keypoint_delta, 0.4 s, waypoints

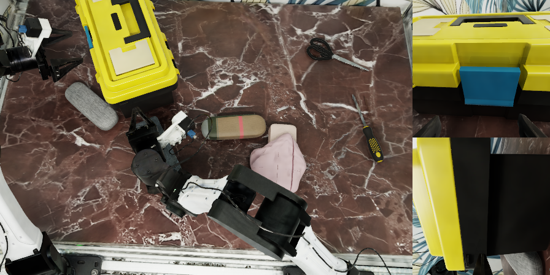R -164 781 341, -34 8 94, 3 100 -8, 0. L -330 769 508, 88 25 41, 42 4 -91, 79. Camera 891, -1 94 34, 100 1 0

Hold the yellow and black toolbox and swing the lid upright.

R506493497497506498498506497 L500510498499493500504500493
